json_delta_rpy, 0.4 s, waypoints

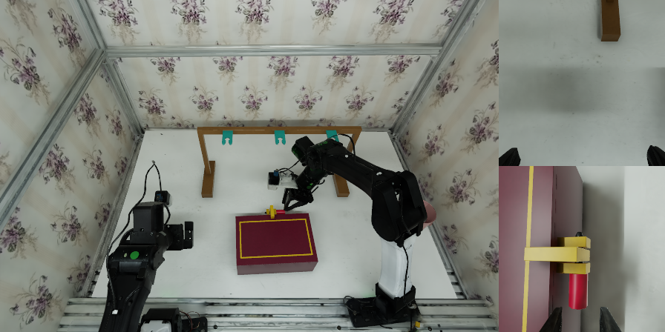R 323 -71 106, -20 51 -84, 96 -5 -26, 29. L 239 282 180, 63 -5 -78, -9 -100 0, 96. Camera -109 95 891, 61 -6 -79, -10 -99 0

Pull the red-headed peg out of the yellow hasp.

{"right": {"position": {"x": -3.5, "y": 15.1, "z": -25.4}, "rotation": {"roll": -0.2, "pitch": 0.2, "yaw": 0.0}, "grip": 0.29}, "left": {"rotation": {"roll": 0.0, "pitch": -0.1, "yaw": 0.0}}}
